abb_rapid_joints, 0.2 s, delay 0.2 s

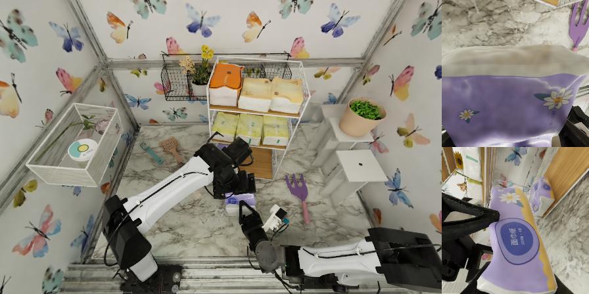R joints 83 82 24 46 65 85, 187 -18 171, 95 31 -8, 1 -28 -96, 47. L joints -49 100 96 -70 14 -50, 230 -1 192, 2 -36 -93, 0 -93 36, 89. Camera -51 62 797, 63 0 -78, -1 -100 0
T_ROB_R: MoveAbsJ [83.1,82.3,24.3,45.8,64.7,85.2], vmax, fine, tool0;
T_ROB_R: g_MoveTo 46.9;
T_ROB_L: MoveAbsJ [-48.7,99.8,95.7,-69.6,14.0,-50.0], vmax, fine, tool0;
T_ROB_L: g_MoveTo 89.4;

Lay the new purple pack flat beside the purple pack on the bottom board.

T_ROB_R: MoveAbsJ [78.3,95.1,21.5,57.8,64.1,89.8], vmax, fine, tool0;
T_ROB_R: g_MoveTo 25.8;
T_ROB_L: MoveAbsJ [-46.6,94.5,97.2,-68.4,15.7,-47.9], vmax, fine, tool0;
